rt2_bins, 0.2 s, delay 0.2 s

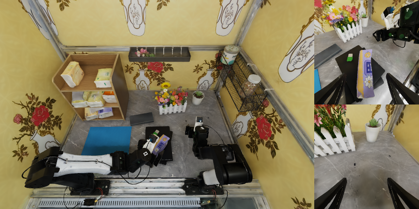R 344 -311 70, 89 -12 -44, -13 -99 1, 89. L 169 -48 156, 67 -54 -51, -63 -78 0, 88. Camera -136 -64 882, 64 1 -77, 0 -100 -1

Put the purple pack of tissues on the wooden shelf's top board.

0 128 128 128 128 128 128 0 128 128 121 128 128 128 1
